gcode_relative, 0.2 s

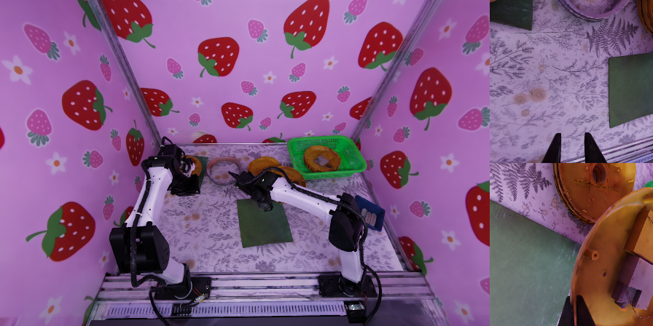R 317 -26 135, 48 -23 -85, 47 -74 47, 3. L 306 272 186, 19 -28 -94, -1 -96 29, 21. Camera -118 77 874, 64 -1 -77, -1 -100 0

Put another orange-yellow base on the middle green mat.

T1 G91 G1 X-17.6 Y20.8 Z-11.0 A1.4 B-0.1 C-0.7 S0.0
T2 G91 G1 X0.0 Y0.0 Z0.0 A0.0 B0.0 C0.0 S20.3
